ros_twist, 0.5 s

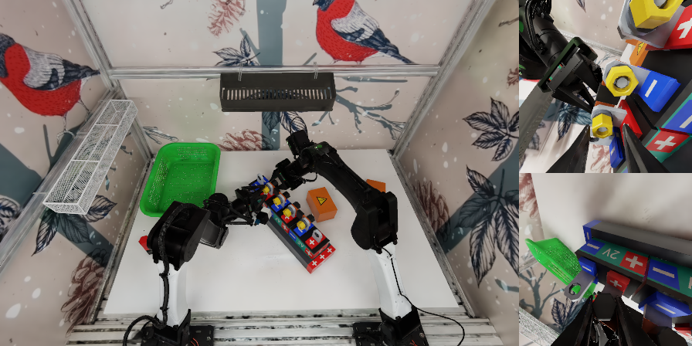R 458 8 142, 15 56 -81, -69 -53 -50, 26. L 426 52 133, 59 -81 -1, -23 -16 -96, 40. Camera -111 72 887, 64 -1 -77, -2 -100 0

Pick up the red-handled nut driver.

right_twist: {linear: {x: 0.000, y: 0.000, z: 0.000}, angular: {x: 0.00, y: 0.00, z: 0.00}}
right_gripper: {position: 0.000}
left_twist: {linear: {x: -0.029, y: 0.069, z: -0.001}, angular: {x: -0.17, y: 0.51, z: 0.21}}
left_gripper: {position: 0.056}
